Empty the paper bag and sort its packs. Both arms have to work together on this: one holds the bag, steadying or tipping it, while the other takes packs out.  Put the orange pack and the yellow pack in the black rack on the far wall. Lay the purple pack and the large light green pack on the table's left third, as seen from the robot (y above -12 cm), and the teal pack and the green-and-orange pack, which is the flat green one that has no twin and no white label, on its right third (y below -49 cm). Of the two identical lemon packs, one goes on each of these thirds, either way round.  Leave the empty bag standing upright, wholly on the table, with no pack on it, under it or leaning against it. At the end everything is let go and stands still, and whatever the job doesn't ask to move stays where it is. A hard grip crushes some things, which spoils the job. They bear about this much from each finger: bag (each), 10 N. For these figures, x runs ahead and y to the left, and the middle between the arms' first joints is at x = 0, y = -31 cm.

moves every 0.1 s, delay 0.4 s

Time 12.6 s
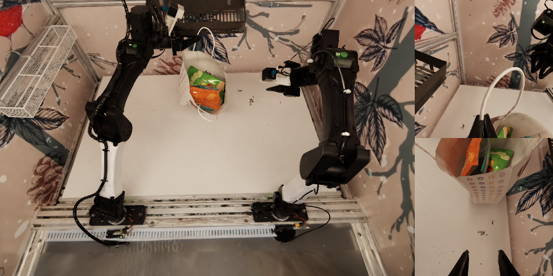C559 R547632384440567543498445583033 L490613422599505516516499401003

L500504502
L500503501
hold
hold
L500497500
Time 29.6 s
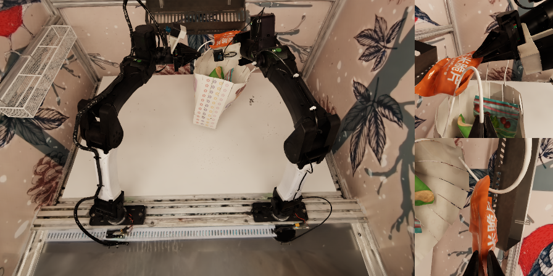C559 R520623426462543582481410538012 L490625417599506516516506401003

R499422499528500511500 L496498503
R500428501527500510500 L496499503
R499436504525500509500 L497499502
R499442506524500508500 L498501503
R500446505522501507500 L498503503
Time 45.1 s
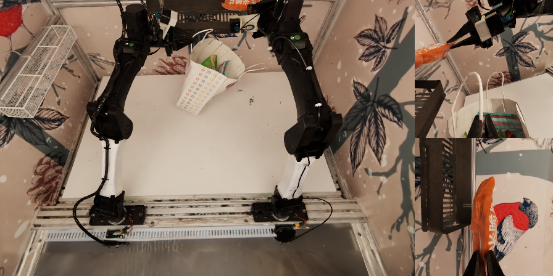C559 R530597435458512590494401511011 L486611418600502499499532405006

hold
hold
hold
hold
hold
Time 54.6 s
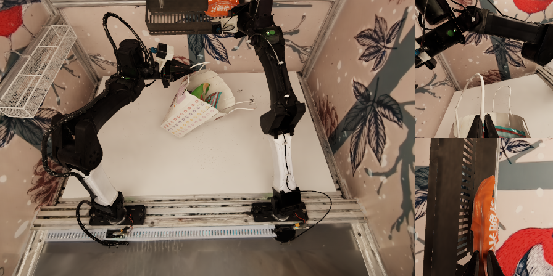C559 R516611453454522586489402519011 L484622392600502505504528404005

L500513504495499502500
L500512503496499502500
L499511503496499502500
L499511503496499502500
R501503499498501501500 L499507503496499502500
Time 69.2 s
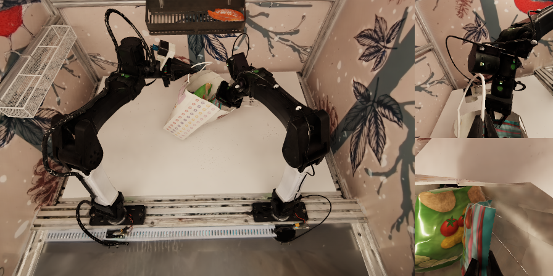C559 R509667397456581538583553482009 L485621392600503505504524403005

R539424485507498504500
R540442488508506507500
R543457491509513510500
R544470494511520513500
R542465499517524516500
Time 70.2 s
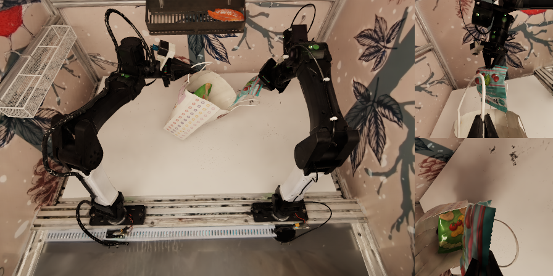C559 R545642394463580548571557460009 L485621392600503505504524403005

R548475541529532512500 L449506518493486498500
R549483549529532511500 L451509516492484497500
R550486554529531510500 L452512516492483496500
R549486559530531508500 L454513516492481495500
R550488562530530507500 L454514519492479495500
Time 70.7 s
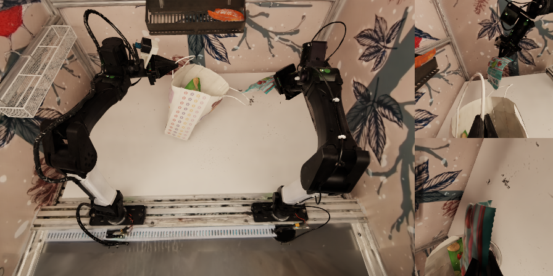C559 R559646398475567570543572445009 L469621398598503520518522404004

R550490560529529507500 L457515520492479495500
R550488558529529506500 L460516519493479494500
R545486554530525503500 L463518518493480494500
R540487550529522501500 L465519516494480494500
R533489544528517499500 L468517516494482494500
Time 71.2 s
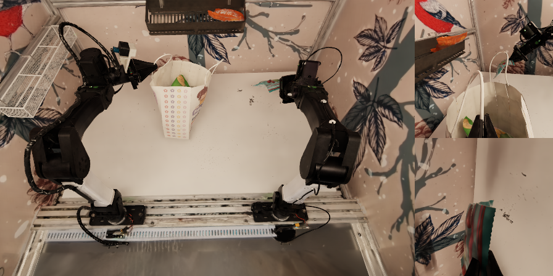C559 R574666414497560580513579440009 L450626402592502540540512409004

R529490542527513498500 L472516514495484494500
R524490539527510497500 L478513512496488495500
R522490538527509496500 L483511510496490496500
R518491528525507496500 L489508508497493497500
R515496518522506496500 L492508507497495498500
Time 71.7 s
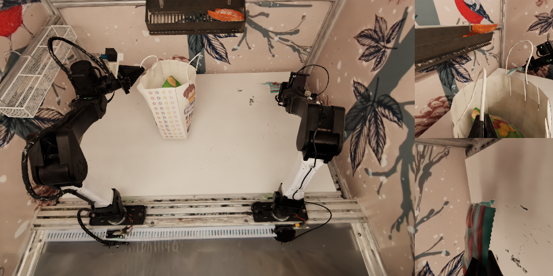C559 R584688428516554582495584446009 L437632406580501560560504420004

R511495507519505496500 L494508506497496498500
R509493502518504496500 L495507504497497498500
R508489500517503496500 L496507504497498498500
R507486501516503496500 L496507504497498498500
R507482503515502497500 L498506503497499499500
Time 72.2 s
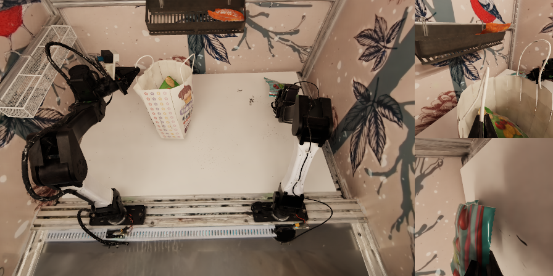C559 R588703436523543587492590458009 L433633408575500566566502425004

R507479505514502497500 L499506502
R506480505511502498500 L500506502
R506481505509502498500 L500506502
R506483505507502498500 L500505502
R506484505506501498500 L500505502
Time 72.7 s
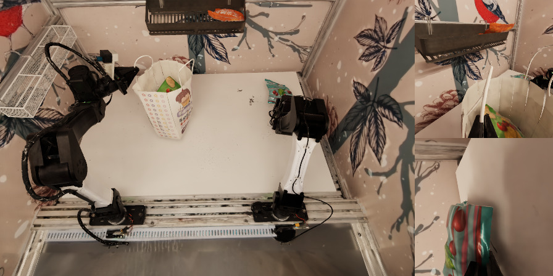C559 R588710433525534591494594466009 L432634408574499568568500426004

R506484505506501499500 L500505502
R505484505506501499500 L500505501
R505484505506501499500 L501504501
R505485505505501499500 L501503500
R504485505505501499500 L501502500
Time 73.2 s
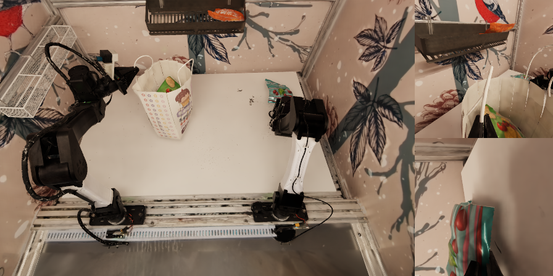C559 R588709433526532591494595469009 L432634409573500568568500427004

R503486505505501499500
R502486505505500499500
R502487504504500499500
R502489504503500499500
R502491503
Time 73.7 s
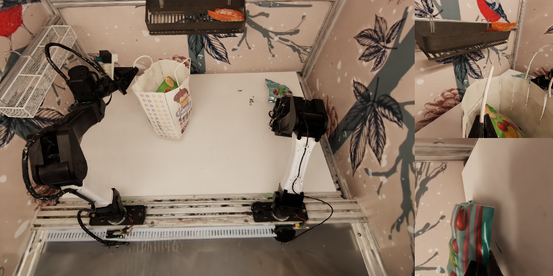C559 R588709433526531592494595469009 L431635409573500568568499427004

R502492503
R501494502
R501495501
R500496500
R500496500
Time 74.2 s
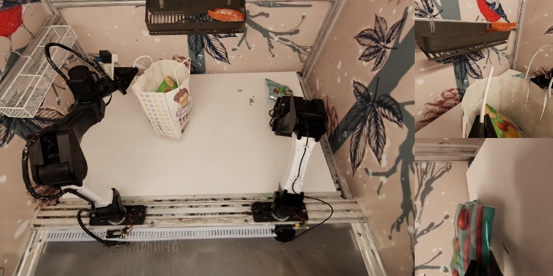C559 R588707434526528592494596472009 L431635409573500568568499427004

R500497500
R500497500
R500497500
R500497500
R500497500
R500497500
R500497500501500500530 L500501500500500500540
R500497500501500500530 L500501500500500500540
R500499500500500500516 L500497499502500500524
L500489498505500500500
L501488498506500501500
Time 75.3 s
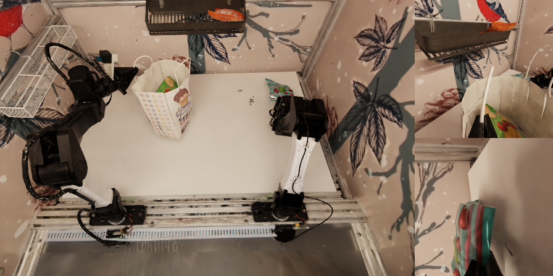C559 R589707434526528592495596473016 L431635409573501568568498427013

L500488498506500501500
L500489498506500501500
L500490498505500500500
L501492498503500500500
L500495498
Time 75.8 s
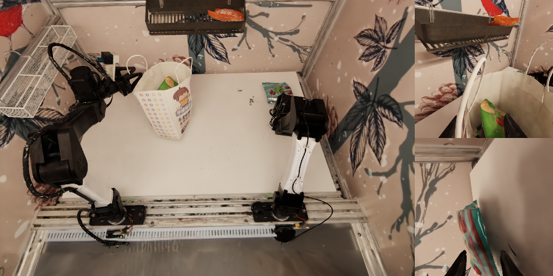C559 R589706434526527593495596473038 L431638410573503568568495427046

R497500492 L494497492
R495499484 L488498486
R490498470 L479499478
R488497460 L471500473499500501500
R479481460500496492500 L470502467500500507500
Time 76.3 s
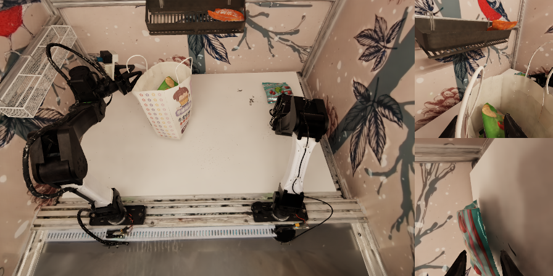C559 R589706434526527593495596473038 L431635409573500568568499427046

R469467465500493485500 L474504463499500512500
R461452472500489479500 L480510461499499521500
R458448474499487475500 L484518460497498527500
R460456473495487472500 L485523461496497530500
R461468471491488471500 L485523461496496532500
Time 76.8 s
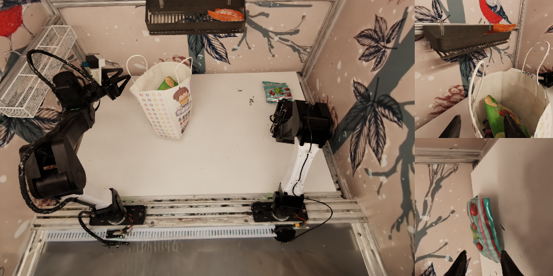C559 R585701422526527593498596473038 L422632400571500571571504429046

R458478471488489470500 L485524465495495530500
R456484472486489469500 L486524468494496527500
R451492473486490468500 L488522476494497521500
R449497474486492467500 L490519481494498516500
R444502478487493467500 L494514488494499510500
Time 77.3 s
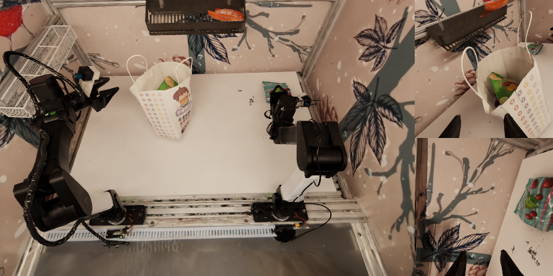C559 R569668413515508598531594488038 L416631385563519576569532435046

R442501480490495467500 L496509493495499505500
R442498482493497467500 L497505496496499502500
R442496482495498467500 L498503497497500500500
R444494482497499467500 L498502497
R444492483498499467500 L499502498497500499500
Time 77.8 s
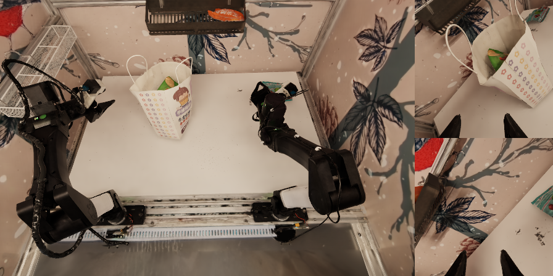C559 R546653402502506600564576494038 L413636378553535577562546436046

R443494485498499466500 L499501498
R441498486497499465500
R439501487497500465500
R439501487497500465500
R439506492497503468500
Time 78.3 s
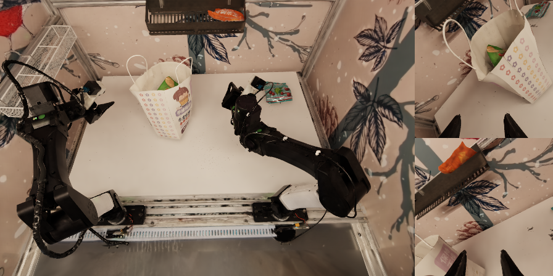C559 R519642392492502600586550506038 L412637377552537577561547436046

R440510496497505471500
R441517502496509475500
R443521505496512479500
R451523506496513483500
R459524505496512485500
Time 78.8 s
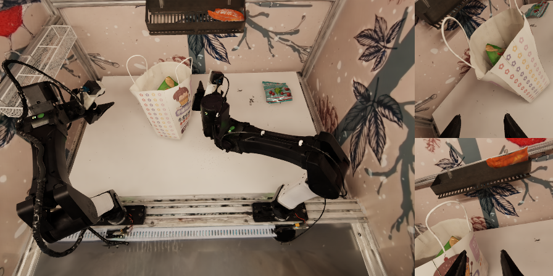C559 R493632386488500599597520512038 L412638377552538576562545435046

R471524504496510487500
R477523503496508488500
R485524502496506490500
R488526501496503490500
R490527500496501491500
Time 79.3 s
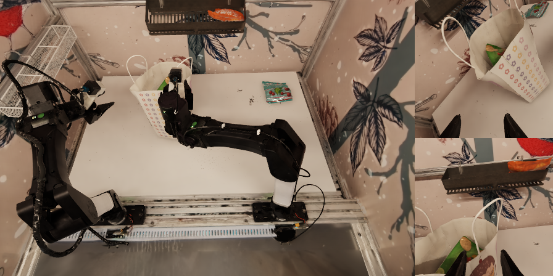C559 R472630387499500600600505501038 L412638377552538576562545435046

R489527500496500491500
R489527500496500492500
R488527500496500492500
R489524500496499493500
R493516500497499495500
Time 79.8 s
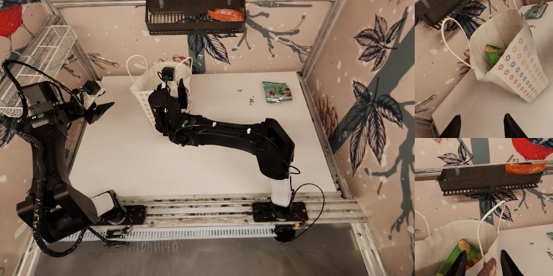C559 R470630387505500600600503495038 L412638376553538576562545435046

R498504500
R501498500
R501497500
R501497500
R501497500
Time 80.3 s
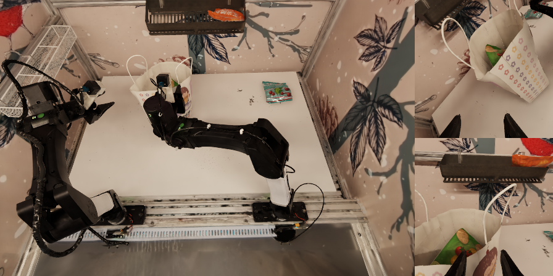C559 R467637387505503600600493495038 L412638376553538576562545435046

R500497500
R501497500
R500497500
R500498500
R501498500
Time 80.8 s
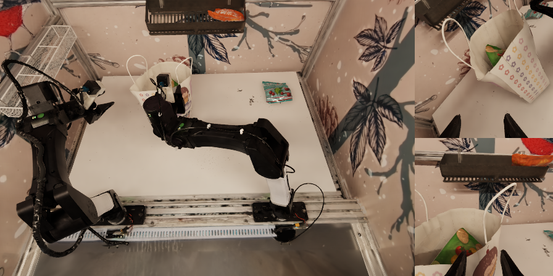C559 R467637387505504600600494495038 L412637377553538576561545435046

R500498500
R500498500
R500498500
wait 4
R502499507500502501500
R503500514500505501500
R504502526500508500500
R504511535499511498500
R505521539498510495500
R505526536497509494500
R504522528497506494500
R502517523497503495500
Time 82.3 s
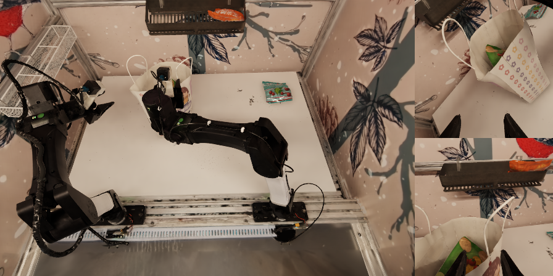C559 R467631391507501600600500493038 L412637377553538576561545435046

R501515517498501496500
R500516514498500496500
R497517510497500495500
R497517508497500496500
R496517506498500496500
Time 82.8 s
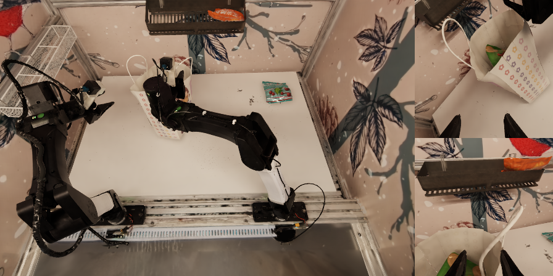C559 R469634403516502599599499484038 L412637377553538576561545435046

R497517505498500496500
R497517505498501496500
R497517505498501496500
R498516505498501496500
R500510503
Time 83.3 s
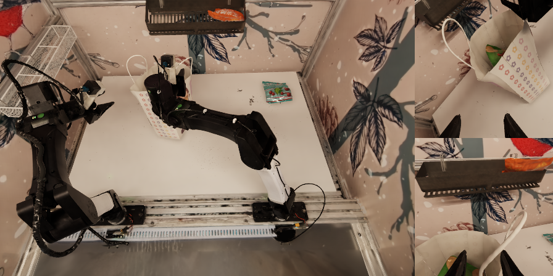C559 R469633405516502599599499484038 L412637377553538576561545435046

R501502501
hold
R501500499500500500468
R501500499500500500468
R501500499500500500484
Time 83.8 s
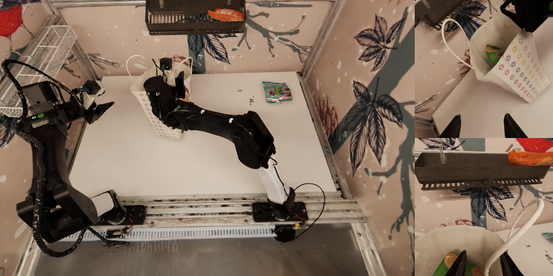C559 R468638406516503599599496484038 L412637377553538576561545435046

hold
hold
hold
hold
hold
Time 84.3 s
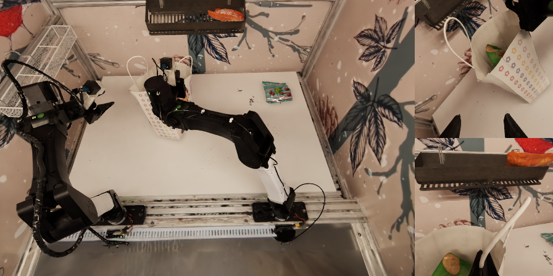C559 R469638406517503598598495483003 L412637377553538576561545435046

hold
hold
hold
R500501500499500500496
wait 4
R500493500499500498507
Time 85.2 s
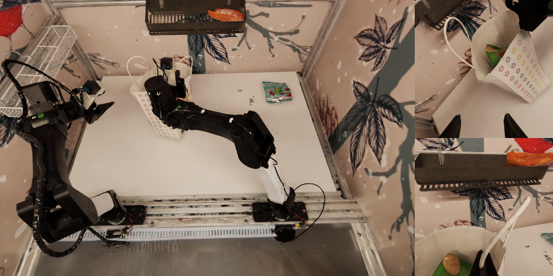C559 R469638406517503598598496483002 L412637377553538576561545435046

R500485500499500497500
R500471500499499495500
R501457500500499495500
R506452503502491497500
R512452505504483499500
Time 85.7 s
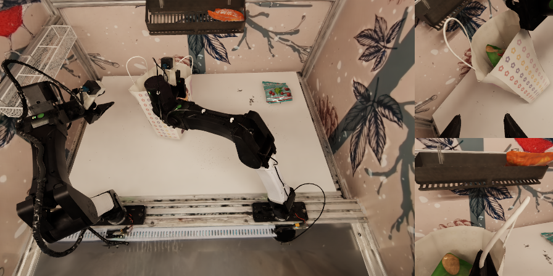C559 R469638406517504598598495483002 L412637377553538576561545435046

R516459505505476500500
R520457506507472503500
R516454506509469507500
R510450505511467510500
R506447503512465511500
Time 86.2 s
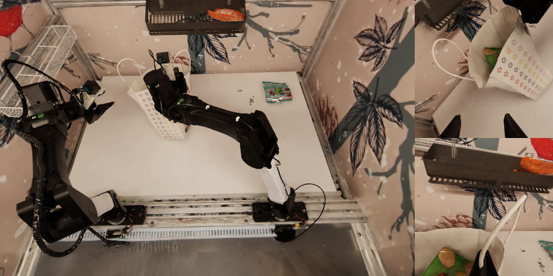C559 R469635407506510599598481496002 L412637377553538576561545435046

R503445501513463511500
R501444499514463511500
R500442498515462511500
R499441496516462511500
R499441495517462510500
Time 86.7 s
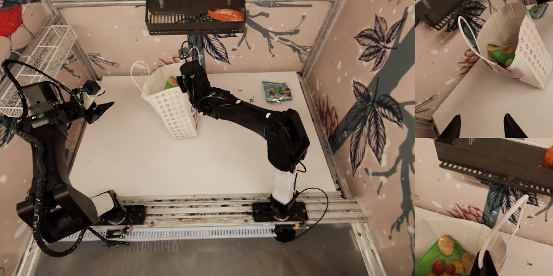C559 R480638413474520594593480530002 L412637377553538576561545435046

R498442493518462510500
R496442492518461510500
R494442493519461510500
R493444496520461510500
R494449497520461509500
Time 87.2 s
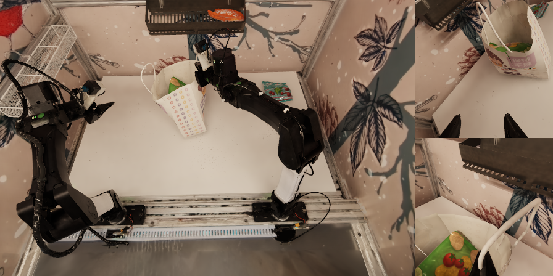C559 R486638417439522576576490564002 L412637377553538576561545435046

R496455496519462508500
R498458495519462507500
R500460493519462506500
R501462491518465506500
R502465489518469506500
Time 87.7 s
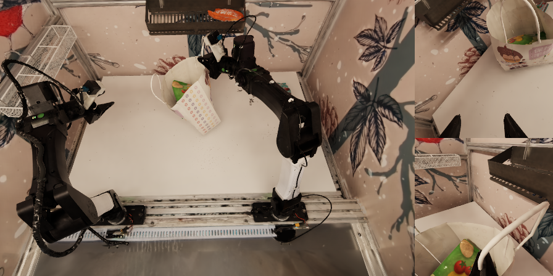C559 R488634421412514546546497589002 L412637377553538576561545435046

R502468487517475505500
R502471487517480504500
R501473487516486504500
R501474488516490504500
R501475490516494504500
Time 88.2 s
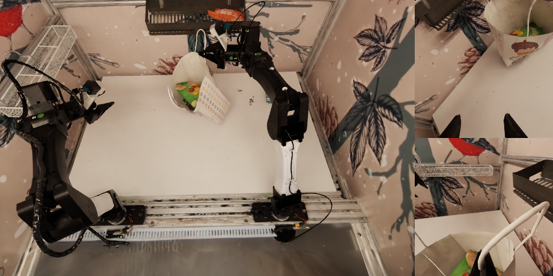C559 R489631424401507511510497599002 L412637377553538576561545435046

R501475492515495503500
R501475494516496503500
R501475494515496503500
R501478495515497503500
R501483497512498503500
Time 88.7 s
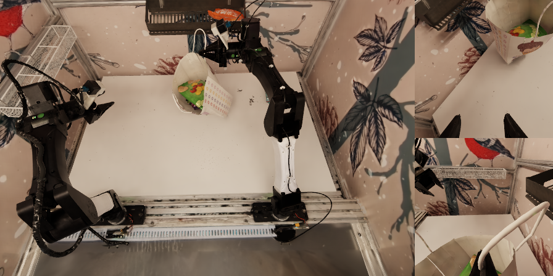C559 R489630423400505499499497600002 L412637377553538576561545435046

R501488499509499502500
R501490500507500502500
R500493500505501501500
R500495500503501501500
R500498500
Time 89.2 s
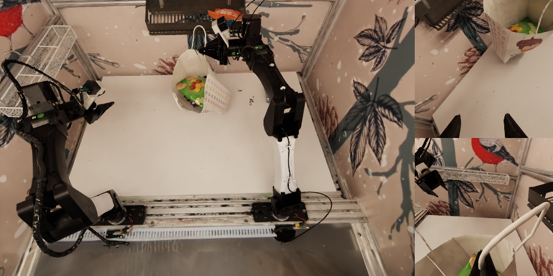C559 R489625421400503496495489599002 L412637377553538576561545435046

hold
hold
hold
hold
R500496499
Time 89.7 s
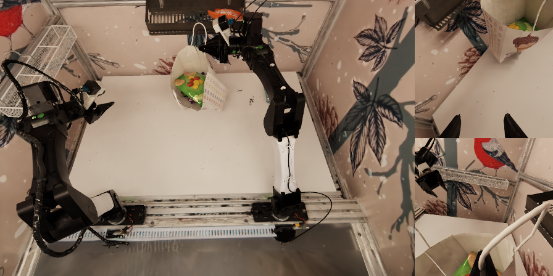C559 R489623422400501495495482598002 L412637377553538576561545435046

R501495499
R501494498
R500494498
R501495499
R501495498
